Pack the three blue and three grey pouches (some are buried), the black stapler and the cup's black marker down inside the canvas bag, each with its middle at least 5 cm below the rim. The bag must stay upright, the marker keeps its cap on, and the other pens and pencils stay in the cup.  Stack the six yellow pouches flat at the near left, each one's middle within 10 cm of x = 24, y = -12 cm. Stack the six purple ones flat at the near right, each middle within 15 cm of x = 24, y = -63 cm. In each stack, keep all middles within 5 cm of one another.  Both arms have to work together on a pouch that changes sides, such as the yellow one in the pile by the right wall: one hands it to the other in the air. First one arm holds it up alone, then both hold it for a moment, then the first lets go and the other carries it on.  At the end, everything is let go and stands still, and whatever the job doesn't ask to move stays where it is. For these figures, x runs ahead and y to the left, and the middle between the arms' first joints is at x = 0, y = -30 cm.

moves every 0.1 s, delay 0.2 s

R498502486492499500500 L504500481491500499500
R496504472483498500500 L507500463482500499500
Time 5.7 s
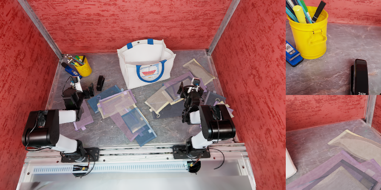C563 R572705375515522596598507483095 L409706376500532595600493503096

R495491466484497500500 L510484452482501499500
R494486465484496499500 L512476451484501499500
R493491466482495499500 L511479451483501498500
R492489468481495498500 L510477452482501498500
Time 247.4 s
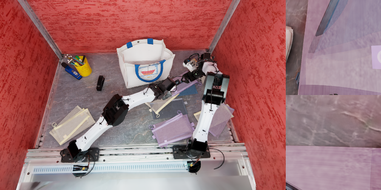C563 R577732404467589530582512555092 L539732380530577557552536423002

R487500484492501503500 L496506498
R487500484492501503500 L496506498
R487500484492501503500 L496506498
R500500500500500500500 L497505498
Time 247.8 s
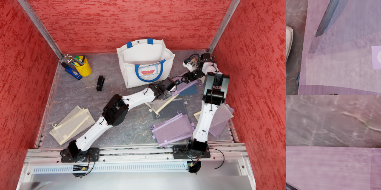C563 R577732404467589531583511555092 L539732380530577557552536423002

L496506498
L497506497
L497506497
L497506498
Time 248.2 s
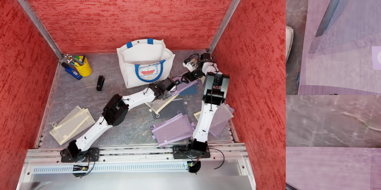C563 R577732404467589531583512555092 L539732380530577557552536423001

L497506498
L497506497
L497506497
L497506497
L497505497
L497506498
L497506497
R494497499500500502500 L497506497
R489493497500500504500 L497505498
R487483497505499511500 L497506497
R485474498509498518500 L497506497
R485461496509502527485 L497505497
R484449496509506533485 L498506497
R480443491503507534479 L498506496
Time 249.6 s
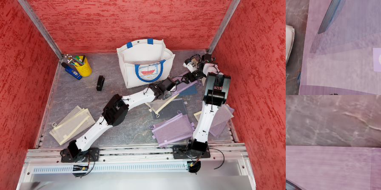C563 R578730403461585535583515554086 L539732380529576557553537424001

R473440486497505534486 L499506496
R468440482492497532480 L500506496
R465442476488491532487 L501506495
R464450474482491528480 L501506495497502500500
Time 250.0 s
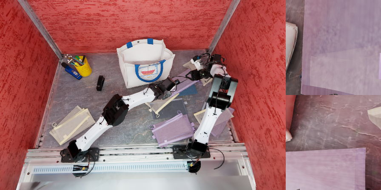C563 R579719402449575543583528549063 L538732381528576558553539424001

R468467474477493523487 L502505494497502500500
R477478479477495510477 L502505494497502500500
R482478482479496501483 L502505494497502500500
R485477488484497495467 L502505494497502500500
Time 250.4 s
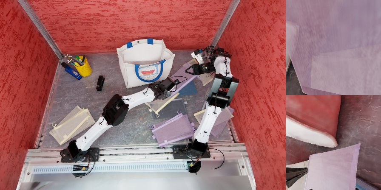C563 R569703398429566526568555548033 L538732381527576559553539425001

R491481495487498492476 L502505495497502500500
R496489498492500493492 L502505494498502500500
R502498500497501494500 L502505495
R503502497498501496500 L502505495
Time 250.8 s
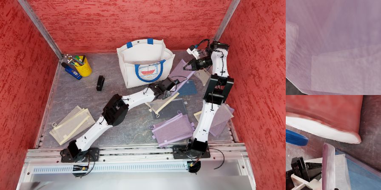C563 R562693397429569515567558546002 L538732381528576558553539425001

R503500497499502497500 L502505494498502501500
R503495499500502497499 L502505494498502501500
R503495500500502497499 L501505494498502501500
R503495500500501497499 L502505494498502501500
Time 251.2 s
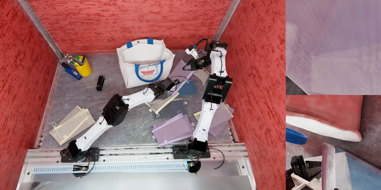C563 R562695395430570514567559545002 L538732381528576558553539425001

R503495500500501497499 L502505494498502501500
R503495500500501497499 L502505494
R503495500500502497499 L501505494
R503495500500502497499 L502505494
R504496500500501497499 L502505494498502501500
R503496500501501497499 L501505494
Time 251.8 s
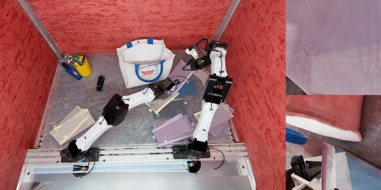C563 R562695395430570514568559544002 L538732381528576558553539425001

R503496500 L501505494498502501500
R503497501 L502505494498502501500
R503498501 L502505494
R502499502 L502505494498502501500
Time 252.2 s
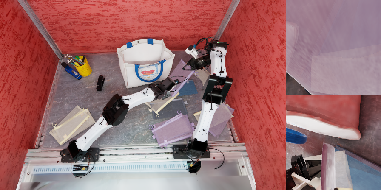C563 R562694395432572513569558543002 L538732381528576558553539425001

R501499502 L502505494498502501500
R501499503 L502505494498502501500
R500500503 L502505494
R500499502 L502505494498502501500
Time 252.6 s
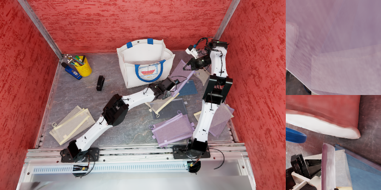C563 R562694395433573514570557543002 L538732381528576558553539425001

R499500502 L502505494498502501500
R500499502 L502505494498502501500
L502505494498502501500
L502505494498502501500
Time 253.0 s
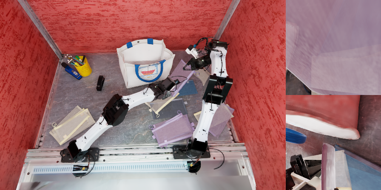C563 R562694395433573514570556544002 L538732381528576558553539425001

L502505494498502501500
R501500501500499501499 L498499492498502501500
R503500500499499501499 L493492489497502501500
R504495500 L487481485497502501500
R506494499499499501499 L483469482496502502500
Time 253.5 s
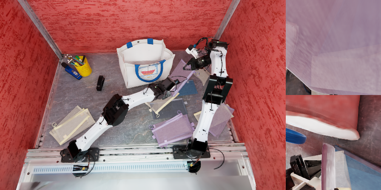C563 R563693396433573515570555545002 L538732381528576559553538425001

R508493484498499501499 L480455480496501502500
R509494469498499501499 L481442481496499500500
R508493449497499502499 L478438462488496497540
R507482440 L478434445482492494540
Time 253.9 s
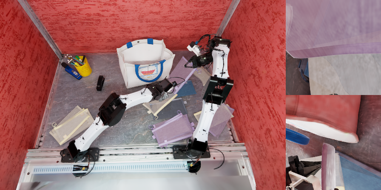C563 R564689394433572516570554547002 L531732375524582553550536421001

R513482446504502504499 L475430434478488491526
R519490455504505507499 L473431430476486490505
R516508453499506514499 L473434431478486490500
R508521446495506519499 L472437435480486491500
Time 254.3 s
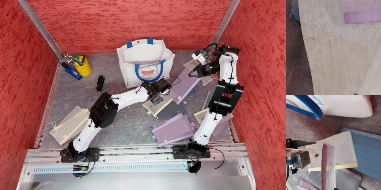C563 R567685375432571516569557544002 L519725359516593534556519419044

R493526440492505523499 L486445461491491491500
R484524440493505523499 L501453484500496491500
R479522440494506523499 L510461499505499491500
R479522440495507522499 L512466503506500491500
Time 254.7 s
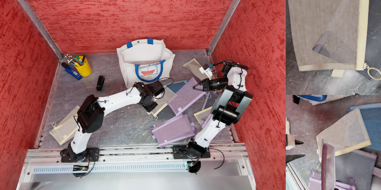C563 R570694354420557517560574531002 L509715341514598514566501425045

R481521442496509520499 L512465504507500491500
R483521444497510517499 L513465505507500491500
R484518449498511514499 L513465505508501491500
R486516454498511512499 L513465505508501491500
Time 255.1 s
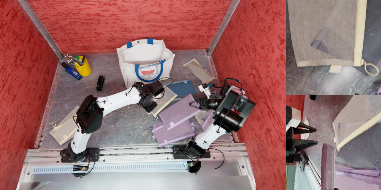C563 R564701335412542521546587519002 L509715340514598513567501426045

R488512465499509509499 L513466505508501491500
R490510472499508507499 L512469506507501492500
R494513483499503504499 L509478507505500494500
R496517489499500503499 L505490506503500497500
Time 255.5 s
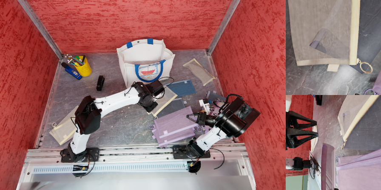C563 R560707322411532533537592511002 L510711340517597515566500425045

R497518493498498503499 L500501503
R495517493496498505499 L498505501
R494512493495498505499 L498505501
R495509493496498505499 L498505501
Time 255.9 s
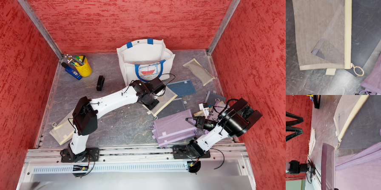C563 R560713320412531537537592511002 L513706341523596519566499425045

R496507494496498504499 L498505500
R496506494496497503499 L498505500
R497503494497497500519 L498505500
R498502494497497498519 L498505500
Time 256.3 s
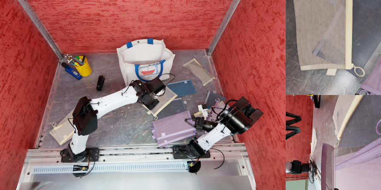C563 R560714319412529537535593509002 L513706341523595520566500425045

R505508495499498491533 L499505499
R509513496499498486520 L499505499
R514520497499498483515 L499504499
R516526497498498482505 L499504499
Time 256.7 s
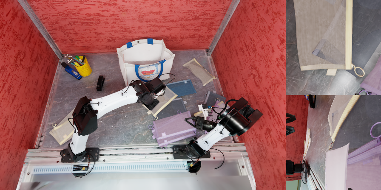C563 R562716320416537538545588515039 L513706341523595520566500425045

R515527495497499485500 L499503499
R512526494496499488500 L499503500
R514515494495499492500 L499503500
R516506494494499494500 L500502500
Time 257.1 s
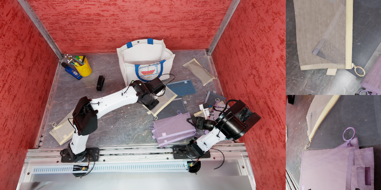C563 R567722322423550540560578519043 L512706341522596519566500425045

R517494495494500494500 L500502499
R515486496494500494500
R510473497495502492508
R506465497495504491508
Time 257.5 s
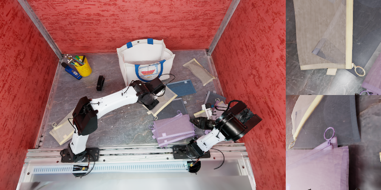C563 R573723323430558541569570520043 L512706341522596519566500425045

R494468525501498488540
R482476553506490487540
R471486570506483485524
R474489577507484483500
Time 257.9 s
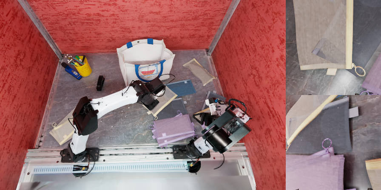C563 R575713328441567544580554526078 L512706341522596519566500425045

R477488579508487478500
R479490579508488474500
R472492576507488474500
R467493574507488475500
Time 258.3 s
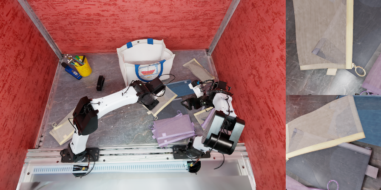C563 R560706353443574536576531557092 L512707341522596519566500425045

R481498552504495482500
R498504529502501488500
R512510510498506493500
R513510506497506495500
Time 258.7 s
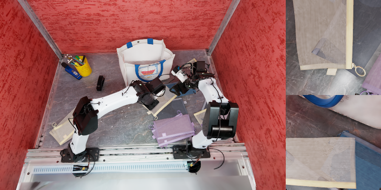C563 R548702370452580534570512570092 L512707341522596519566500425045

R510509506498505496500
R509509506498504497500
R507507505498503498500
R504505504
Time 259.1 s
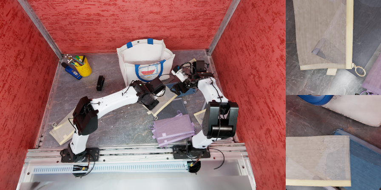C563 R549703370455582535572511568092 L512707341522596519566500425045

R502500504
R500497503
R499497503
hold
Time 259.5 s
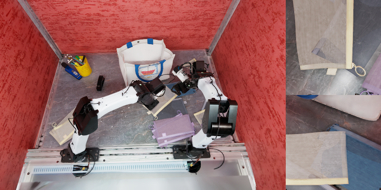C563 R551705371457583534574511566092 L512707341522596519566500425045

hold
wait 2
R496514503503499500500 L502515500502498497500
R493529507507498500500 L505530500504497494500
R491546501505498500500 L499544495503496495500
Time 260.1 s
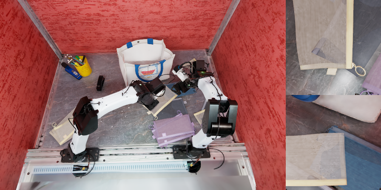C563 R551705372457583535574510567092 L512707341522596519566500425045

R488557494 L500541492504496493500
R488549494501498500500 L504529494505496492500
R490541496501498500500 L506521496505497492500
R492530498501498500500 L509511501504497493500
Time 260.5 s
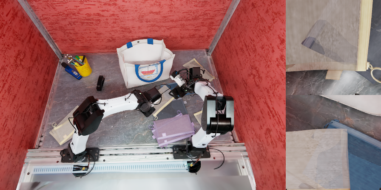C563 R549719370456583536573509568092 L507726337517597517567501426045

R493526496499499500500 L509508504503498495500
R494517495 L508503504502498496500
R496511494 L505503502501498497500
R498507494 L503503501
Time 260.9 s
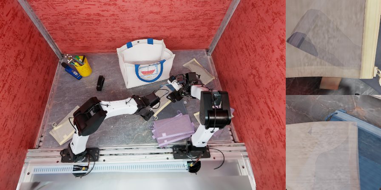C563 R547729370456583535572510569092 L507732336520596519568500426045

R498506492 L502502500
R498507491 L501503500
R498507491 L501503499
R498506492 L500502499
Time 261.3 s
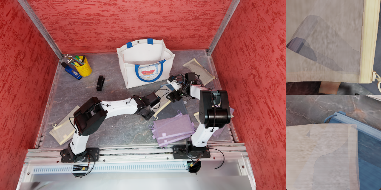C563 R547729371456582536572509569092 L508732336521596519568500426045

R499503496
hold
hold
hold
